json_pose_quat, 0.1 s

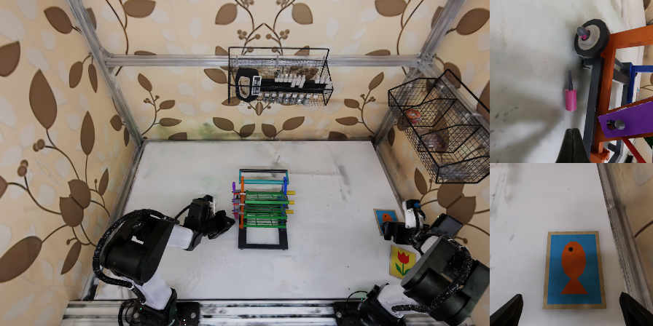R 265 -474 56, 69 -5 -72, -8 -100 -2, 93. L 300 115 28, 44 -65 -62, 11 -64 76, 0. Camera -130 63 898, 63 0 -77, 0 -100 0
{"right": {"position": [0.265, -0.474, 0.056], "rotation": [0.008, 0.927, -0.042, 0.373], "gripper": 0.093}, "left": {"position": [0.300, 0.115, 0.028], "rotation": [0.398, 0.887, 0.145, 0.184], "gripper": 0.000}}

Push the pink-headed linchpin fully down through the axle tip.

{"right": {"position": [0.265, -0.473, 0.056], "rotation": [0.007, 0.927, -0.043, 0.373]}, "left": {"position": [0.305, 0.108, 0.026], "rotation": [0.403, 0.884, 0.147, 0.188]}}
